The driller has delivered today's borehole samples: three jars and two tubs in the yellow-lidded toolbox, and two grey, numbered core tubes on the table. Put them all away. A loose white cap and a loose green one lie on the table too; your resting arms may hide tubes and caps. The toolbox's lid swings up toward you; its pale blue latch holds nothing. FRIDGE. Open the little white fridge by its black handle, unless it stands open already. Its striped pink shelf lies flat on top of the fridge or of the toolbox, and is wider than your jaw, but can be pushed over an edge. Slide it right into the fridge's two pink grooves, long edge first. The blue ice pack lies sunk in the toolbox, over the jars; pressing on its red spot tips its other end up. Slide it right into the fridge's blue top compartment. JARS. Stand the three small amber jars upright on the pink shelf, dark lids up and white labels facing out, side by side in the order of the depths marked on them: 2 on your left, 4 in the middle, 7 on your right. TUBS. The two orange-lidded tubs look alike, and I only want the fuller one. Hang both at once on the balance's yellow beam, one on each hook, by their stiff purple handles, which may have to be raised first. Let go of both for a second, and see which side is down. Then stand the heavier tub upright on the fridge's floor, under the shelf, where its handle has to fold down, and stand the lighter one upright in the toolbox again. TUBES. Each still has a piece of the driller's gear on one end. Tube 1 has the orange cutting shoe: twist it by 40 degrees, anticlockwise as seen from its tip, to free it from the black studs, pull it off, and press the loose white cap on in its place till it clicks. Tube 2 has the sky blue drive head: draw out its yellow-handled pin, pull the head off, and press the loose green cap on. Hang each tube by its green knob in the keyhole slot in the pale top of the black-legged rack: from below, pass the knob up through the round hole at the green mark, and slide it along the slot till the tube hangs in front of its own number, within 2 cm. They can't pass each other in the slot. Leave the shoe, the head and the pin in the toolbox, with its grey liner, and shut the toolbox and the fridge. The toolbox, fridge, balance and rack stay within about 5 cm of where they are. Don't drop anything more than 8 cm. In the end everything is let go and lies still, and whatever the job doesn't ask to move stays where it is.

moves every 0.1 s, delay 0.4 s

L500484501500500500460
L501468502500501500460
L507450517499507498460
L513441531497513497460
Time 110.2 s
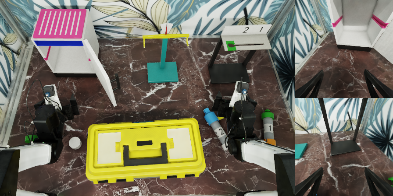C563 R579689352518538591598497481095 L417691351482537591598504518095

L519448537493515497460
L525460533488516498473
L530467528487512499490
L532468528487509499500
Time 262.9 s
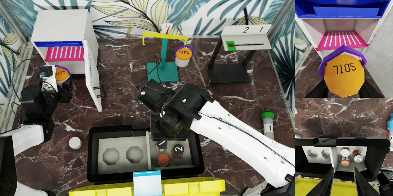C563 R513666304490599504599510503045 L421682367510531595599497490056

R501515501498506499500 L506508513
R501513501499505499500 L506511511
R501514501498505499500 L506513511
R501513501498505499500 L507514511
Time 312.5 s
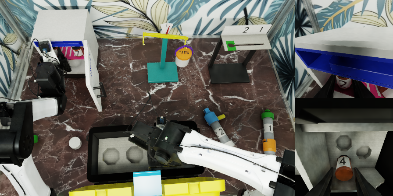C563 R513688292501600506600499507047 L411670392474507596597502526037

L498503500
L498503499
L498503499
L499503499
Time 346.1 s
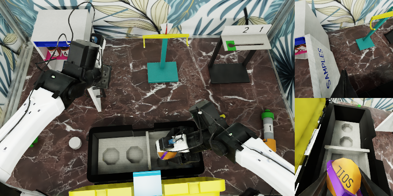C563 R514679296429570495485491598060 L464655358515572568597500478000

R497507502496500498500 L459501491501495500500
R497504503497500499490 L461501493501496500500
R497501503 L462502498501496500500
R497501502499500499504 L461502501501496500500
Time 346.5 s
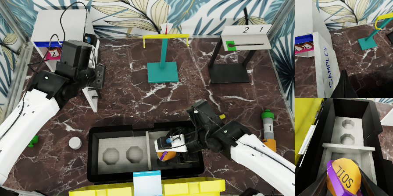C563 R514683296432572491485497599060 L458655357513572568598500481000

R498501502 L462501505502495500500
R499501502499500499490 L464500508503495500500
L465498514504495500500
R499501501499500499504 L466498519505496500500
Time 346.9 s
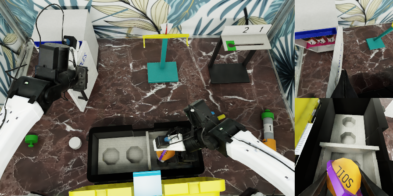C563 R513685296433573489484500599060 L444655356508572569599500489000

L468497527506497500500
R501501500500500499490 L470496533507499501500
L476492537508500501500
R501500500500500500504 L480489537509501501500
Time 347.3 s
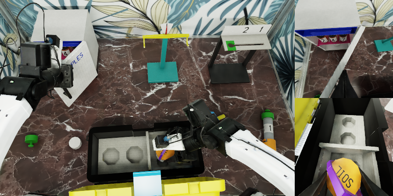C563 R513685296433573489484501599060 L432656357503573569600499497000

L486488534509502500500
R501500500500500500490 L490488530509502500500
L493488527509502500500
R501500500500500500504 L494488526509501501500
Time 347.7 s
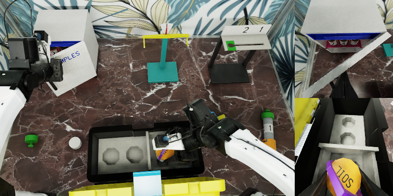C563 R513685296433573488484501599060 L422658364499573569600500501000

L496488522508502500500
R500500500500500500490 L497488522508502500500
L497488521508502500500
R501501500500500500504 L497488522508501500500
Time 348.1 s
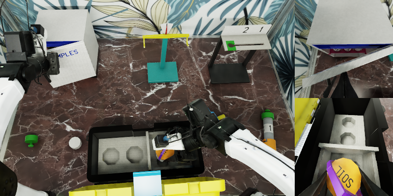C563 R513685296433573488484501599060 L419658370499571570600500502000

L497488522508501500500
R500500500500500500490 L497488522508501500500
L497488522508501500500
R500500500500500500504 L498488520508501500500
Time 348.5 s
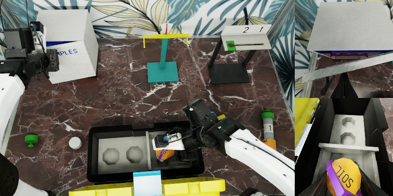C563 R513685296433573488484501599060 L418658373498571571600500502000

L498488517508502500500
R500501500500500499490 L499488514508502500500
R500500500 L499488513508502500500
R501500500500500500504 L499488513508502500500
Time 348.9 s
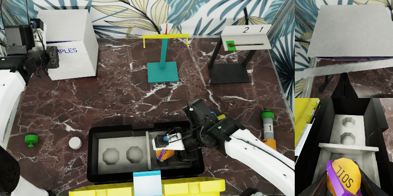C563 R513685296433573488484501599060 L417658376498570571600500503000

L499488513508502500500
R500500500500500500490 L499490512507501500500
L500492509505501500500
R500500500500500500504 L500494506503501500500
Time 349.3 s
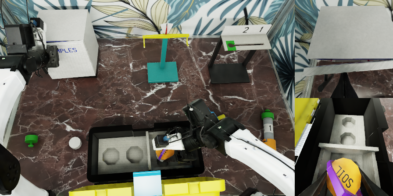C563 R513685296433573488484501599060 L417658377498570572600500502000

L500496504
R500500500500501500490 L500496504
L500496504
R501500500500501500504 L500496503
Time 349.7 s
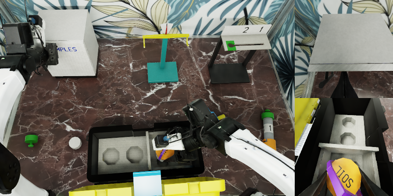C563 R513685296433573488484501599060 L417656379499567574600500501000

L500496503
R500500500500501500490 L500496503
L500496503
R501501500500500500504 L500496503
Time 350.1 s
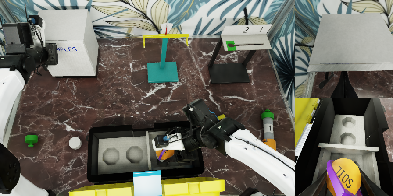C563 R513685296433573488484501599060 L417656379499567574600500501000

R500501500 L500496503
R500500500500500500490 L500496503
R500501500500500500516 L500494496502500500540
R500500500500500500517 L501492489502500500540
